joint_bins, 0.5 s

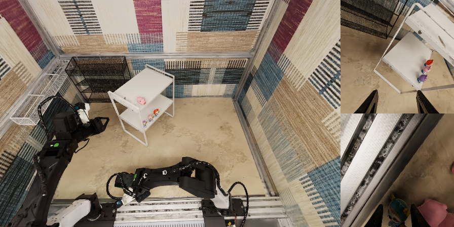R joints 80 117 79 -41 2 -46, 80 104 24, 5 18 -98, 81 56 14, 39. L joints 0 58 60 -31 20 -21, 330 254 299, 81 -32 -48, -7 -88 47, 52. Camera -117 -60 898, 63 -1 -78, -3 -100 -1

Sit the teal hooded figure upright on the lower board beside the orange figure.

128 129 129 126 128 128 57 128 128 128 128 128 128 145
